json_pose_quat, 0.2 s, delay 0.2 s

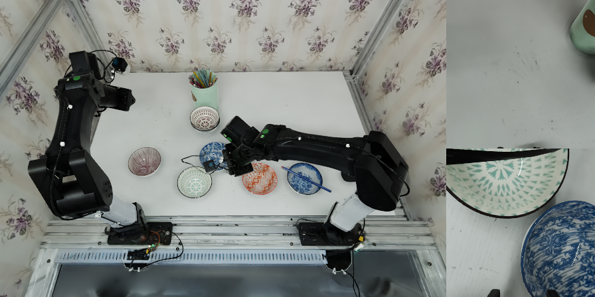R 199 25 96, 16 42 -89, 89 33 32, 32. L 375 344 223, 60 -17 -78, -26 -97 0, 18. Camera -179 29 818, 52 1 -85, 0 -100 -1
{"right": {"position": [0.199, 0.025, 0.096], "rotation": [0.049, -0.533, -0.813, -0.228], "gripper": 0.032}, "left": {"position": [0.375, 0.344, 0.223], "rotation": [0.046, 0.935, -0.123, 0.329], "gripper": 0.018}}

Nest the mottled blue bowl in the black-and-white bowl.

{"right": {"position": [0.209, 0.045, 0.050], "rotation": [0.046, -0.542, -0.809, -0.223]}, "left": {"rotation": [0.045, 0.935, -0.123, 0.330]}}
